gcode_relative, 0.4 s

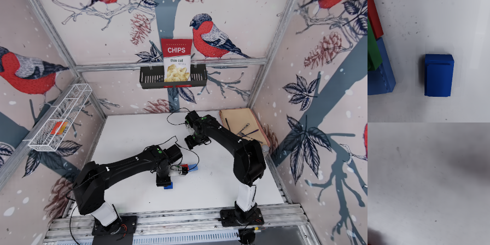R 352 -109 135, 20 10 -97, 42 -91 -1, 73. L 177 61 95, 1 -2 -100, -100 -2 -1, 62. Camera -125 -28 871, 66 -2 -75, -5 -100 -2

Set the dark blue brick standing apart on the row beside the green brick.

T1 G91 G1 X0.2 Y-0.1 Z-0.8 A0.0 B0.2 C-0.1 S74.3
T2 G91 G1 X-1.2 Y0.3 Z-0.6 A-0.2 B0.0 C0.3 S61.4
